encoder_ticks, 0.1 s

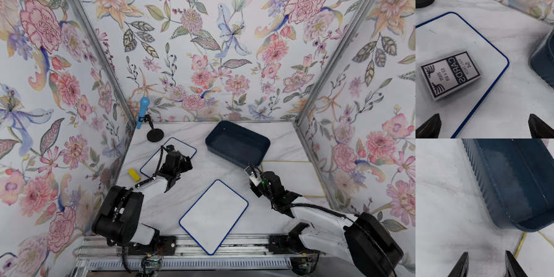R joints 33 65 20 6 14 -19, 279 -167 84, 76 23 -61, 53 -75 39, 38. L joints -19 85 36 9 -8 -29, 373 208 90, 77 -10 -64, 12 -95 29, 94. Camera -124 61 886, 64 0 -77, -1 -100 -1
2425,2782,2272,2121,2202,1829,38,1832,3016,2457,2145,1957,1714,94

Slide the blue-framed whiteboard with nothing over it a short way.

2502,2777,2314,2012,2198,1760,30,1790,3041,2526,1956,1984,1568,94
